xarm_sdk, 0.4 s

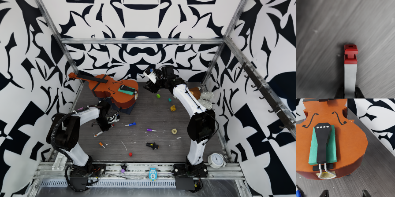R 451 -36 280, 40 76 -51, 89 -46 0, 34. L 267 248 13, 0 1 -100, -80 -60 0, 9. Camera -137 -39 897, 61 -1 -79, 0 -100 1
right.set_servo_cartesian([450.9, -36.2, 279.6, -179.9, -59.0, 62.5])
right.set_gripper_position(327)
left.set_servo_cartesian([266.9, 248.4, 13.1, -179.7, 0.8, -53.0])
left.set_gripper_position(90)

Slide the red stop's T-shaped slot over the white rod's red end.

right.set_servo_cartesian([415.5, -15.4, 259.0, -162.8, -52.8, 46.1])
left.set_servo_cartesian([256.3, 252.8, 42.7, -180.1, 1.1, -52.5])
left.set_gripper_position(0)
